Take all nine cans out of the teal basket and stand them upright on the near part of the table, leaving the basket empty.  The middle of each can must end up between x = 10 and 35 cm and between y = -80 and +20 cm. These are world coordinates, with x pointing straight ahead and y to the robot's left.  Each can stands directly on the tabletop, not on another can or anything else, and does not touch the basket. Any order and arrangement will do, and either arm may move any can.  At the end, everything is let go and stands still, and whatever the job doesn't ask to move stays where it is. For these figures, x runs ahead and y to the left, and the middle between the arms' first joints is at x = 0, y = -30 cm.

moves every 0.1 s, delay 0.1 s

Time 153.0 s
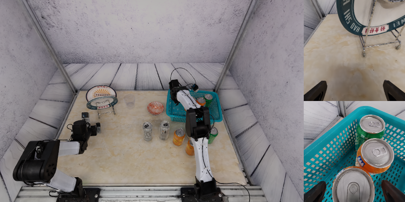C548 R571694423568564536548499412087 L403705386489549586599506509089

R499512500498498501500
R498511499497498501500
R498509499497498501500
R498509499497498501500
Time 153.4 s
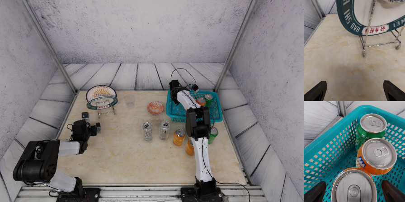C548 R571695424568564536548499412087 L403705386489549586599506509089

R498507499498498501500
R498506499498498501500
R498505499
R499502500
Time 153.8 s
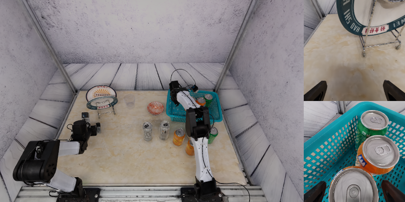C548 R571697423568565536549497413087 L403705386489549586599506509089

hold
hold
hold
hold
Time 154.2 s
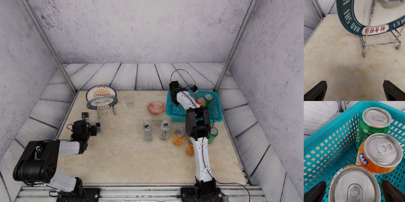C548 R571697423567565536549497413087 L403705386489549586599506509089

R500498500
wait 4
R500498500500500500460
R500498500500500500460
R500498500500500500460
R500498500500500501460
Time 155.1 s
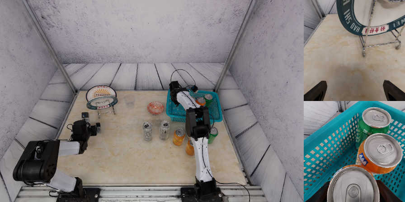C548 R571697423567565536549497413066 L403705386489549586599506509089

R500498500500500501460
R500498500500500500460
R501485502503500499490
R502472503506501498490
R502452503507501498490
R502432503508502498490
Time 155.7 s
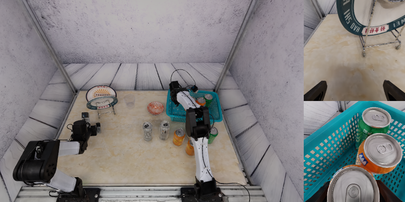C548 R571697423567566535550496413066 L403705386489549586599506509089

R500416500509500497490
R498412494509499497490
R495424481506496496490
R492428473505494496490
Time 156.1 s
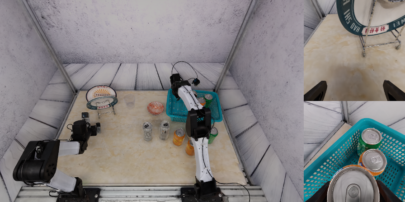C548 R570682424566566538550499413066 L403705386489549586599506509089

R486431468506492497490
R481436466508491497490
R478448464508490498490
R478458464508489498490
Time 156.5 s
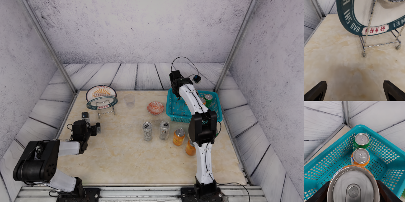C548 R566669413563566542557497418066 L403705386489549586599506509089

R485466479509493498490
R485466481510492499490
R483466480511492499490
R488470482510493499490
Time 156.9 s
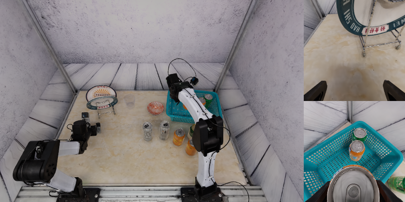C548 R560665403559566546565495424066 L403705386489549586599506509089

R484465479511492500490
R482463478512491501490
R487468482511493500490
R484468479511491500490
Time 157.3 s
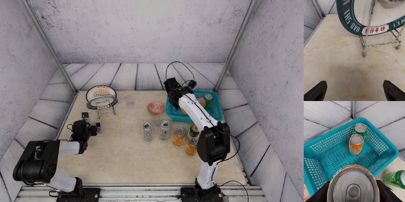C548 R555662395554567552572496431066 L403705386489549586599506509089

R483469476511490500490
R487473481510492500490
R484470479510491501490
R483470477510490501490
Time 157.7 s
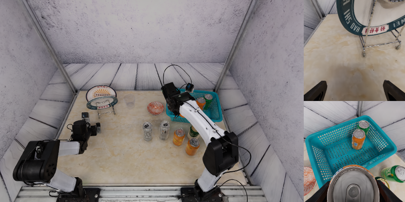C548 R549659386548566558579496439066 L403705386489549586599506509089

R487475481509493501490
R484474478509491501490
R484473475509490501490
R489478479508492501490
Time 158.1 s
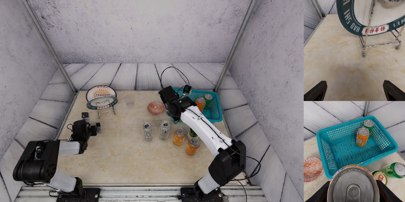C548 R544656379541566563585498447066 L403705386489549586599506509089

R486476476508491501490
R485476474507491501490
R489480479506493501490
R487480475507492501490
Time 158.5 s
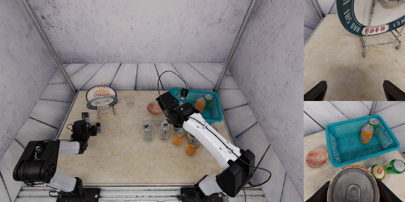C548 R538653371533565568590499457066 L403705386489549586599506509089

R486480472507491501490
R491482478507494501490
R488484475507493502490
R488488473507494502490
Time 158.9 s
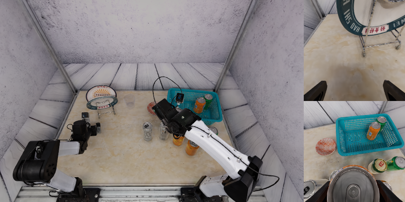C548 R532651362524566571595498469066 L403705386489549586599506509089

R493490479507496502490
R492496479508495502490
R493504481509496502490
R493516483509494503490
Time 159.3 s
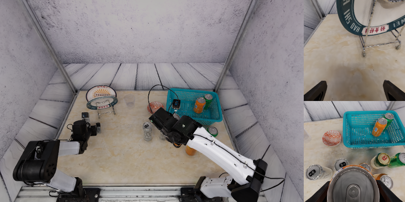C548 R527652354517567572598498478066 L403705386489549586599506509089

R490521489510493504490
R494508500511497506490
R493508507511496507490
R491512510511494508490
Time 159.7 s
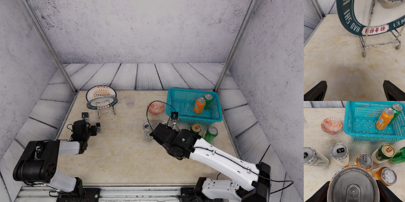C548 R527664347513568572599494487066 L403705386489549586599506509089

R492508509510495507490
R490512509509494507490
R488513512511493509490
R490508511510495509490
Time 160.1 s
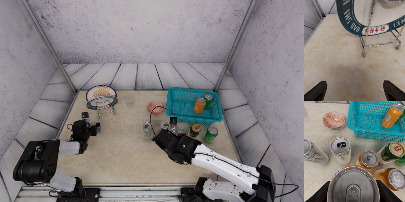C548 R526674346508567573600495494066 L403705386489549586599506509089

R490511511510494508490
R486510514511494509490
R487506513511495509490
R488507512509497508490
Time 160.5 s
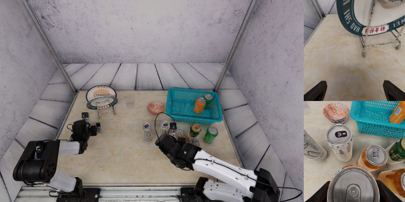C548 R527685346503568573600495500066 L403705386489549586599506509089

R486503513510498509490
R487505513510499509490
R490506510508500507490
R490503510507500506490
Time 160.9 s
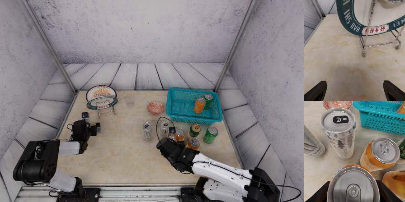C548 R526693346501568573600495504066 L403705386489549586599506509089

R491499510507500506490
R491497510507500506490
R492494510506500506490
R492494510506501506490
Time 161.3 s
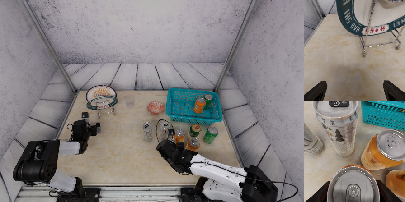C548 R526698345501569572600494505066 L403705386489549586599506509089

R492494509506501505490
R493496508506500505490
R494499507505500504490
R495499506505500504490
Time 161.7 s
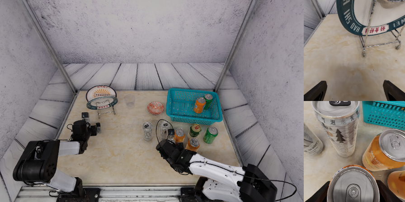C548 R526698346500569573600496504066 L403705386489549586599506509089

R496499505504500503490
R497499504504500502490
R497499504503500502490
R498499503503500502490
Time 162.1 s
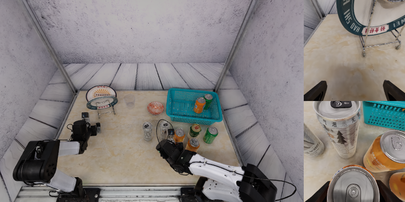C548 R525698346499568574600497504066 L403705386489549586599506509089

R498499503503500502490
R498499503503500502490
R499499502
hold
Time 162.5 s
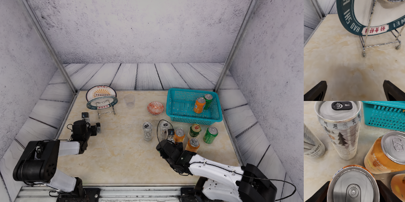C548 R525698347498566575600498504066 L403705386489549586599506509089

hold
hold
hold
R500499500500500500523
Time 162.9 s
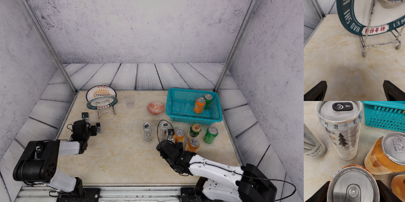C548 R525698347498566575600498505066 L403705386489549586599506509089

R500499500500500500523
R500498500500500500520
hold
R501489493
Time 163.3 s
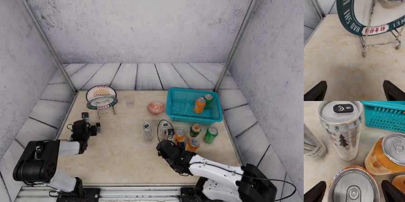C548 R524698348497565576600499505087 L403705386489549586599506509089

R502479486
R505464482499502499500
R508453480499504499500
R520457490497506497500
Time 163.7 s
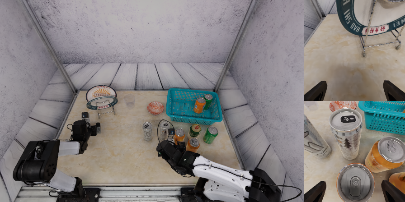C548 R523690345495564577600501506087 L403705386489549586599506509089

R531466498495507495500
R538482511494508494500
R535492519493506494500
R528501525493502495500
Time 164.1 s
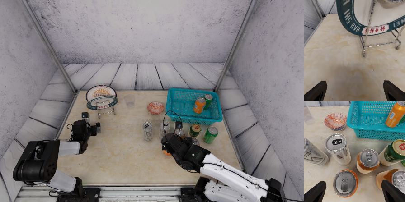C548 R532678347503564577600502495087 L403705386489549586599506509089

R520503528494500497500
R514502532495498499500
R510498536497498501500
R510496539498499502500
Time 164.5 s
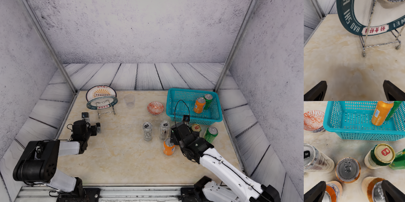C548 R544681355513570571599496486087 L403705386489549586599506509089

R510494540499499503500
R511495540500500503500
R512495541500500503500
R512495541500501503500
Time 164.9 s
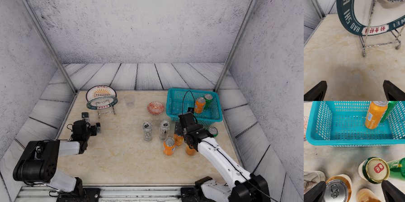C548 R551682365517572567598496480087 L403705386489549586599506509089

R513495542500501503500
R514495542500502503500
R515497542500502503500
R515497542500503503500
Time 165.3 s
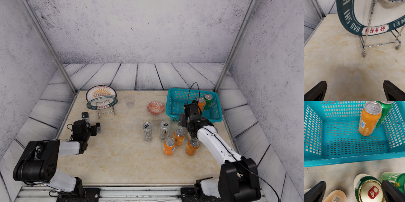C548 R559682378521574564596496473087 L403705386489549586599506509089

R516498541499503503500
R516498541499503503500
R517499541499503503500
R518501540499503502500
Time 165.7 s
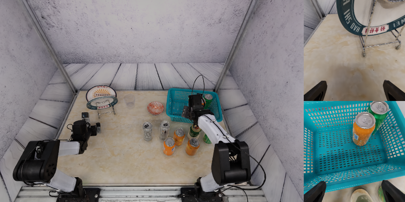C548 R567683390524575561594497466087 L403705386489549586599506509089

R518503539498503502500
R518504538498502502500
R518504536497502503500
R511505524497500502500
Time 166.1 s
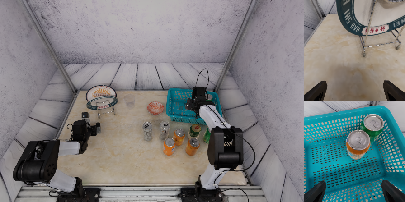C548 R575683403528575560592498460087 L403705386489549586599506509089

R509506520496500502500
R506507516496499502500
R507507519496499502500
R506508516496499502500
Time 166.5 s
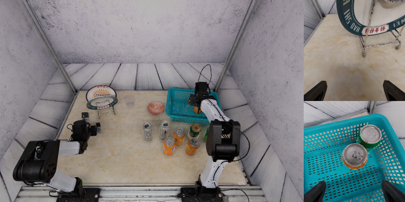C548 R580682410529576559591498458087 L403705386489549586599506509089

R504509513496499502500
R502508510497499502500
R502508509497499502500
R502507509497498502500
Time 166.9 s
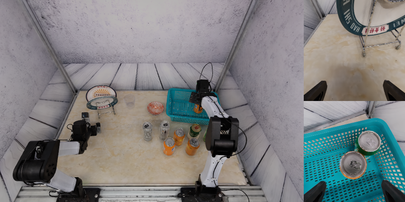C548 R582683413530576558590498456087 L403705386489549586599506509089

R502507510497498503500
R502507509497498503500
R500508508497498502500
R498508505497498502500
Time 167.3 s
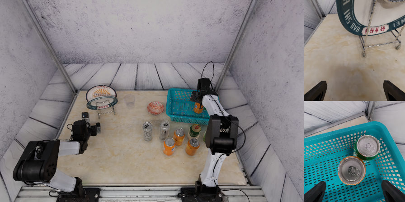C548 R584683416530576558590498456087 L403705386489549586599506509089

R496508503497498502500
R496507502497498502500
R496507503497498502500
R496507503497498502500
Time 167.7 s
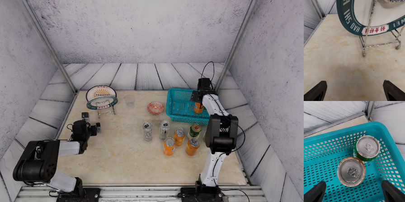C548 R585683416530577557590498456087 L403705386489549586599506509089

R497507502498498502500
R497505500
R498502499
hold
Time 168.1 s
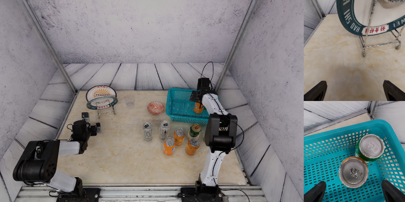C548 R584685417527578556590499457087 L403705386489549586599506509089

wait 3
R502507505500505499500
R503514509500510499500
R505520511500510499500
R507519510501508499500
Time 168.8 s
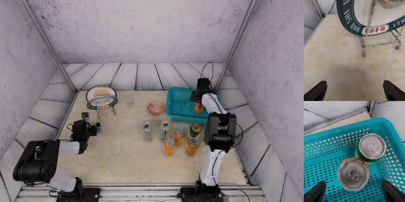C548 R585688418529579554589499455087 L403705386489549586599506509089

R505512509502506499500
R504506510504504499500
R504502508504504499500
R503502508504503499500
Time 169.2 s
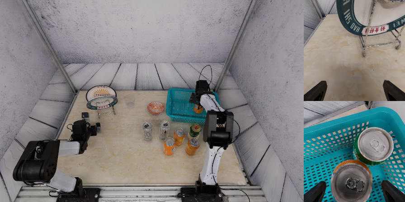C548 R586694419530580551587498452087 L403705386489549586599506509089

R503503508503503499500
R503506508503503499500
R503508507502503499500
R503505507503502499500
